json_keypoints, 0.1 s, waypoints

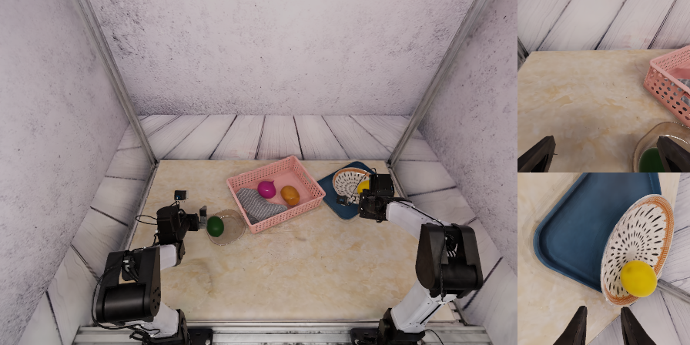R 440 -334 94, 60 -11 -79, 78 -15 61, 31. L 404 317 114, 91 -10 -39, -9 -99 5, 95. Camera -130 72 907, 67 0 -74, 0 -100 0
{"right": {"points": [368.5, -320.5, 189.6, 420.5, -330.3, 78.8, 460.4, -337.9, 110.1]}, "left": {"points": [294.3, 329.6, 161.7, 398.6, 260.1, 117.1, 409.2, 374.2, 111.6]}}

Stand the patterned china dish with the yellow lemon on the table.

{"right": {"points": [399.0, -319.3, 159.6, 450.8, -330.4, 49.0, 490.0, -338.3, 79.6]}, "left": {"points": [294.4, 329.6, 161.8, 398.6, 260.0, 117.2, 409.2, 374.2, 111.7]}}
